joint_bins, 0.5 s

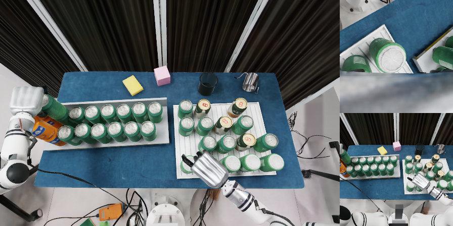R joints 24 -71 -1 -118 -104 62 -54, 282 -110 167, 19 36 -91, 44 80 41, 96, tips -29 70 141, -34 152 142, -42 84 99, -60 84 95, -65 80 62. L joints -46 -44 -6 -108 23 58 46, 478 453 248, 27 0 -96, 96 3 27, 63, tips 18 84 133, 32 136 144, 34 83 89, 46 79 72, 62 74 65. Camera 198 -12 861, 38 0 -93, 1 -100 0

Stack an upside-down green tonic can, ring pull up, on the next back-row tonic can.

125 95 127 160 127 128 126 232 128 128 128 128 128 128 128 128 128 128 128 128 128 128 128 127 128 128 128 127 129 128 212 128 126 129 128 134 128 128 128 128 128 128 128 128 128 128
